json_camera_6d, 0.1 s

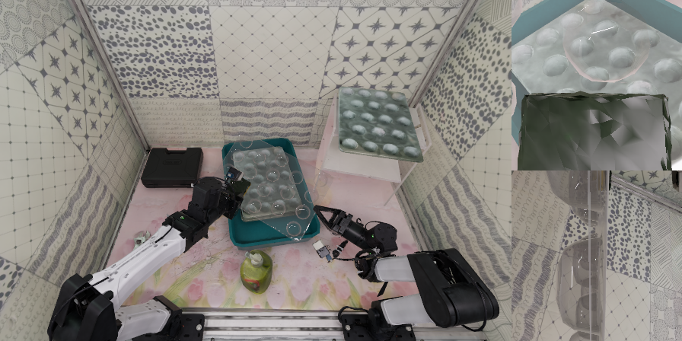R 191 120 775, -82 -52 25, -12 -27 -95, 4. L -68 69 806, 38 -29 88, 85 49 -21, 51. Camera 884, 0 -64 -77
{"right": {"position": [0.191, 0.120, 0.775], "rotation": [-0.564, 0.810, -0.160, -0.121, -0.273, -0.954], "gripper": 0.004}, "left": {"position": [-0.068, 0.069, 0.806], "rotation": [0.365, -0.822, -0.436, 0.848, 0.487, -0.207], "gripper": 0.051}}

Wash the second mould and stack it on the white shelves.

{"right": {"position": [0.192, 0.119, 0.770], "rotation": [-0.569, 0.811, -0.141, -0.116, -0.248, -0.962], "gripper": 0.000}, "left": {"position": [-0.046, 0.086, 0.800], "rotation": [0.348, -0.835, -0.426, 0.865, 0.462, -0.198], "gripper": 0.047}}
